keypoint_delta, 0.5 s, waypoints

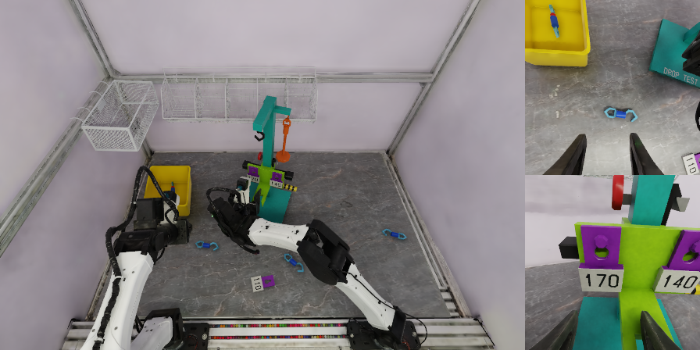R -35 740 535, 32 14 94, 95 -5 -32, 58. L -244 710 366, 12 81 58, 99 -14 -1, 42. Camera 877, 1 77 63, 100 -1 0

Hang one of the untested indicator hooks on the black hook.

R622435445519543491511585460 L540536529437527485475533409
